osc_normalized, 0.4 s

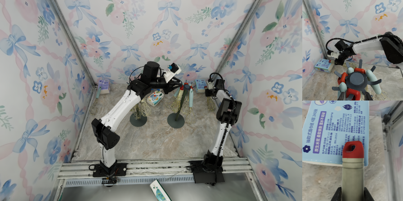R 590 -483 61, 66 -6 -75, 2 -100 10, 25. L 341 -101 436, 20 -95 -22, -98 -20 -2, 25. Camera -130 79 913, 60 -5 -80, -4 -100 3

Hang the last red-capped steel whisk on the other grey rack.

[-0.038, 0.012, 0.183, 0.007, 0.033, 0.001, 1.00, 0.037, -0.021, -0.061, 0.028, 0.026, 0.001, 0.45]
